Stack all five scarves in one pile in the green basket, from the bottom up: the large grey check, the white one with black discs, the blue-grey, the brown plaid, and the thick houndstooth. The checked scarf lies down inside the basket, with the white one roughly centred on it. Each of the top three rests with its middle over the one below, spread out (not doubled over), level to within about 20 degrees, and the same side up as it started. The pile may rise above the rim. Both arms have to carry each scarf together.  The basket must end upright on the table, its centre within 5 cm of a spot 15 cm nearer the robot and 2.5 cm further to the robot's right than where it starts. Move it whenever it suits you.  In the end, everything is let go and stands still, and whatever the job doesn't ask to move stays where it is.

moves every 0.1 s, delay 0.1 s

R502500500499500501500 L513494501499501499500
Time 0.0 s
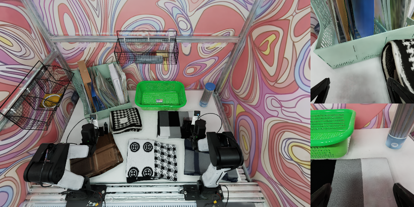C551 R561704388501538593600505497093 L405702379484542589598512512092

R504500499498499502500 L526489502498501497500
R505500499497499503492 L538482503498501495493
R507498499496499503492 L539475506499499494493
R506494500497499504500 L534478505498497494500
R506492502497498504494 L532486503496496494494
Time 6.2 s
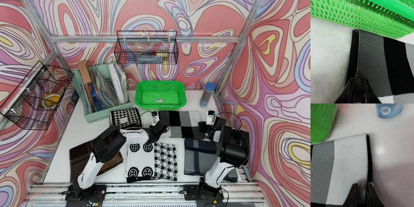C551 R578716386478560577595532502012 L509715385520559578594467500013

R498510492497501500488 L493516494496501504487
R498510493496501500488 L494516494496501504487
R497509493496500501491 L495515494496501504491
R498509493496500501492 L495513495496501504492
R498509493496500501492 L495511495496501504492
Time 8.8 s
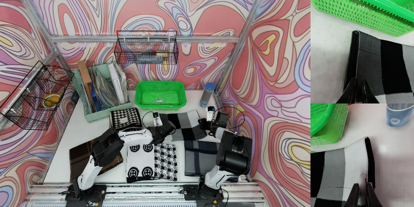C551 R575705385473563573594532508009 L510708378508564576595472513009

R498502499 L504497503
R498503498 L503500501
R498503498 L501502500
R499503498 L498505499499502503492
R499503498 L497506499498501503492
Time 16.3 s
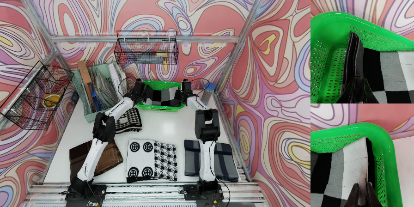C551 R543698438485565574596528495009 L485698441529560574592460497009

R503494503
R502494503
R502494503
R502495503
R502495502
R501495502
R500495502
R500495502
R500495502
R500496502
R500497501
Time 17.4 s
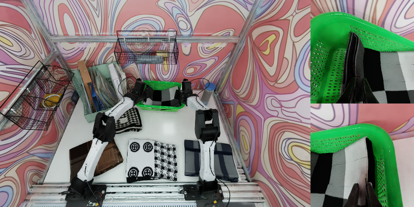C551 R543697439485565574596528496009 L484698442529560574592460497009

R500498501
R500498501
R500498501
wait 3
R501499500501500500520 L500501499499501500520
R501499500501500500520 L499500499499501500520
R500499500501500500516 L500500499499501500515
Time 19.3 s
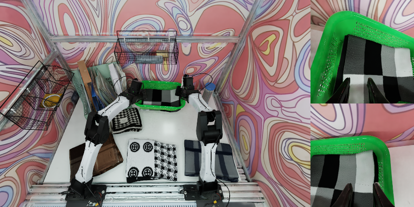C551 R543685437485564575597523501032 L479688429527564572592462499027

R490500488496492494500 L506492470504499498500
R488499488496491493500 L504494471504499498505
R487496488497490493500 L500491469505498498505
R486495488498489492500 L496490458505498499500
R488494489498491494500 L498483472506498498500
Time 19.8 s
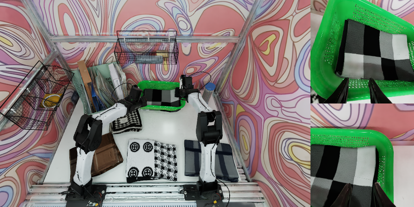C551 R540687434484569571599514510032 L478692413527566570593464499032

R487494488498490493505 L499481473507498497500
R486492487498489491505 L499487469506498497500
R485491486498487490500 L495496459504497499500
R482490484498485488500 L496496457504498499500
R482491483497484487500 L495493458505498498500
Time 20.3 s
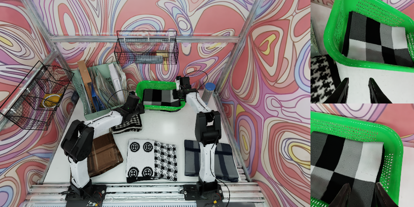C551 R536688431482573567597503522036 L476691399527565571593464498032

R485491484497486488500 L495492465505497498500
R485491483497485487505 L493494465504497498500
R485494481497484485505 L493495464504497499500
R488496482497487488500 L493498470503497499500
R486496481496485487500 L492499468503497499505
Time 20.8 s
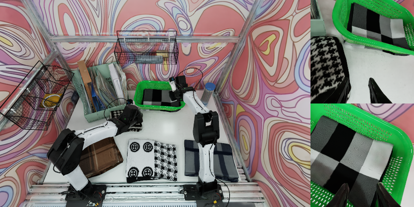C551 R530688426482577561591489540041 L474691384527564572593464497032

R485494481496484485500 L491500465504497499505
R488492484497487488500 L491501471503497500500
R486496482496486487505 L492500469503497499500
R486502479494485485505 L491499468503497499500
R490502483495488488500 L490502472502497500500
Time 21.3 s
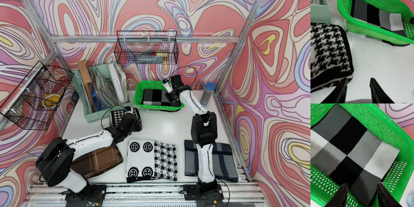C551 R525686422484581557580477555045 L471692372526563573593464497036

R488504482495486487500 L490503469502497500500
R487508480493485485500 L489505465502497500500
R491508483493488488500 L488507470501497501500
R487508482493486487506 L488506467501497501500
R487516480492485484506 L487505466501496501500
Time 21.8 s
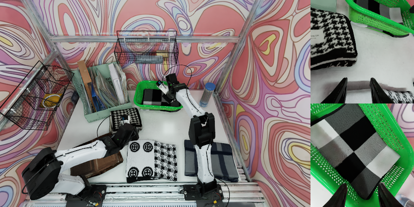C551 R520682419487582555566466567048 L470692360527561574593463496036

R491520482491488486500 L486509469500496502500
R489522481491487485500 L486510466500496502506
R489522481490486484500 L484511464500495502506
R492520483491488486500 L482512468500495503500
R489520482491487486505 L482511465500496503500
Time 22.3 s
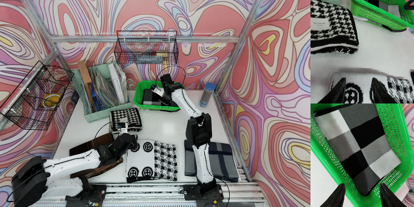C551 R515683415492586551548459577051 L468693347528561574593463495041

R489521479491486484505 L481512464500495503500
R491520482492488486500 L480513468500495504500
R491521482491488486500 L481513468500495504500
R493521483491489487500 L480513472500494504500
R494520484492490487500 L479513472500494504500
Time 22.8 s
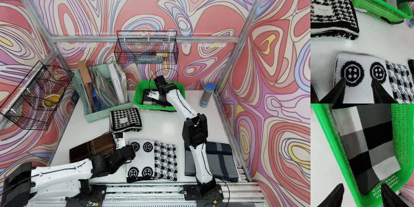C551 R511684411497588547530456584055 L466694334528561574593463495041

R495520484492491488500 L480512475500494504500
R497518486493493491500 L480511486501494504500
R498517488493494492500 L480511489501494505500
R499517489493495492500 L481511490501495505500
R498518489493496493500 L483509489501496504500
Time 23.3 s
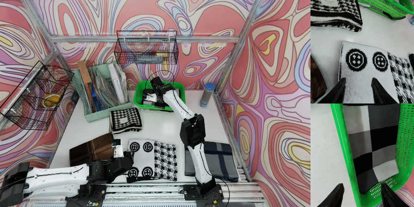C551 R509685409500589546519455587055 L464695327526562574593464498041

R497518488493496493500 L485509489502497504500
R497518488493496493500 L484508491502496504500
R498517488493496493500 L484509491502496505500
R498517489493496494500 L484509492502496505500
R499517489493497495500 L485507494502497504500
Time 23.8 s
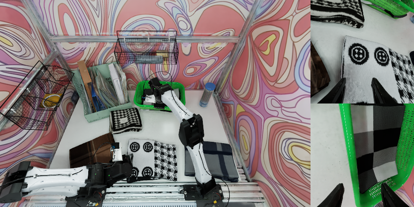C551 R508686408502589545513455588055 L463696323525562574593464498041

R500516490493498496500 L486506498502497504500
R500516491493499496500 L487506500503497504500
R500516491494499496500 L488505500503498504500
R500516491494499496500 L488505500503498504500
R500515491494499497500 L488505500502498504500
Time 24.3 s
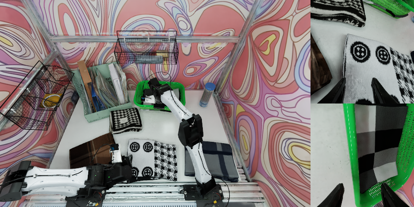C551 R507687407504590544510456589055 L462696322524562575593464499041

R501512493495500498500 L490505500502498504500
R502508496497500499500 L493503501502499502500
R501502498 L496502500
hold
hold
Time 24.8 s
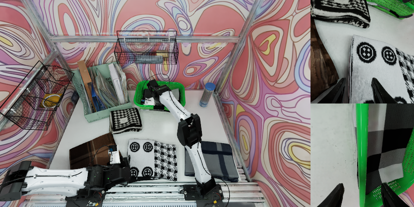C551 R507690405505592540509460591055 L459698322521561576594467500041

L502499500
L502499500
L502499500
R500497501 L502499500
R500497501
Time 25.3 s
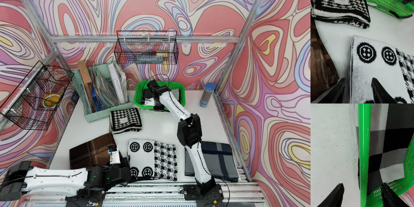C551 R508691405506592539509461591055 L459698322521561576594467500041

R500497501
R500497501
R500496501
R500496501
R500496501
R500496501
R501504507
R501512514
R500521518501499500500
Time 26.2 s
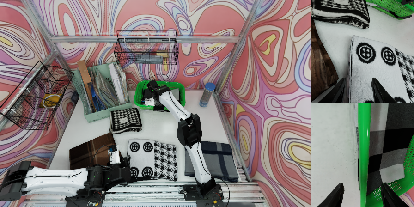C551 R507691406505591540509460591055 L459698323521561577594467500041

R500530521
R501538521
R502540520
R500529514499499500460
R499521509499499500460
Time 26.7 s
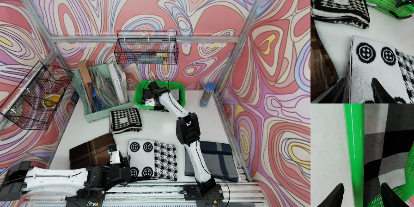C551 R508699412505591541508458590037 L459698323521561577594467500041

R499515505498499500463
R500514505498500500483
R500514504498500499485
R501514504498500499485
R501514503498500499485
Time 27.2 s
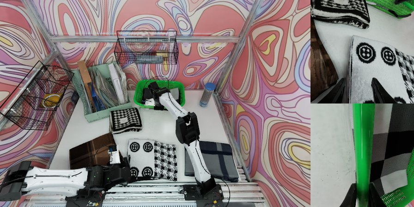C551 R507699413504591542508458590016 L459698323521561577594467500041

R507513487498499499490
R513512473
R518512459497498499490
R521510449495499498490
R518510454493500498490
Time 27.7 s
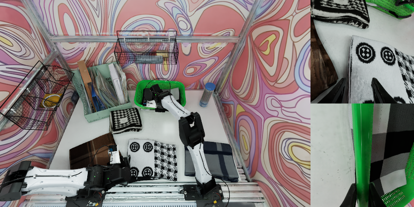C551 R510700407502588547507453588015 L459698322522561576594466500041

R518509451492499498490
R518509448493499498490
R517509450492499498490
R518508446491500497490
R519508445492500497490
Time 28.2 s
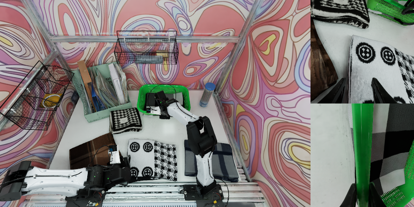C551 R516700396501588547506453588015 L459698322522561576594466500041

R516508452492500497490
R515507451491500497490
R513507454492500497490
R513507451492499497490
R512507450492499497490
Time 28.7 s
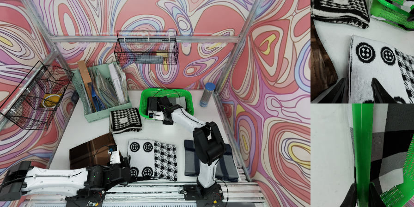C551 R520699385501588548505452588015 L459698322522561576594466500041

R510508455492500497490
R509507457492500497490
R507507464492500497535
R507507469492500497535
R506506475492500497527
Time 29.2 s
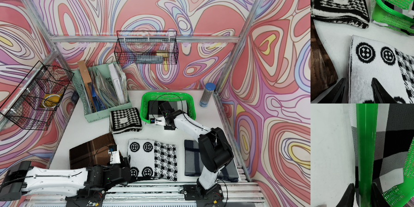C551 R522702376503590543503457590048 L459698322522561576594466500041

R502498485497501500500
R501496487
R501496487
R501497487
R501483486
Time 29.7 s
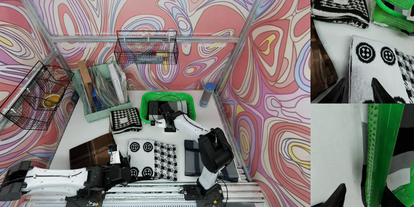C551 R523702374503591542504458591049 L459698322522561576594466500041

R500470488
R500461486500504504505
R499454485502509508505
R500467483503515512500
R501480482503519515500
